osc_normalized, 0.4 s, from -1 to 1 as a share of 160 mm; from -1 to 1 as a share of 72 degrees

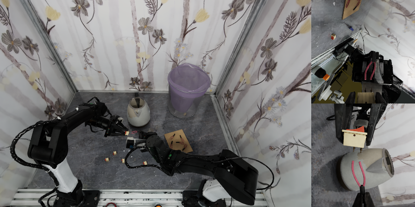R 272 9 179, 79 53 -31, 49 -24 84, 4. L 270 89 196, -24 -93 -27, 47 -36 81, 21. Camera -114 -52 864, 65 -2 -76, 0 -100 2

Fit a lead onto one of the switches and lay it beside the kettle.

[-0.004, 0.046, 0.023, 0.000, -0.004, 0.006, 1.00, -0.001, 0.001, -0.003, 0.003, 0.001, -0.001, 1.00]
